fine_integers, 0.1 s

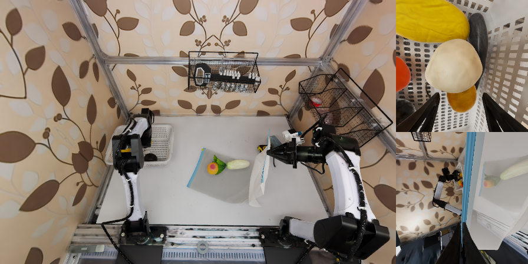R 238 -210 323, 30 86 -41, -16 -38 -91, 3. L 481 387 56, 17 28 -94, 97 10 20, 73. Camera -123 62 889, 63 1 -78, 1 -100 0
23815,-20994,32341,-19667,3552,-2029,288,48079,38713,5591,-20073,-22807,-5065,7323

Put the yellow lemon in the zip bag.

23807,-20983,32341,-19668,3547,-2036,0,48359,38923,4472,-20116,-22621,-5075,7428
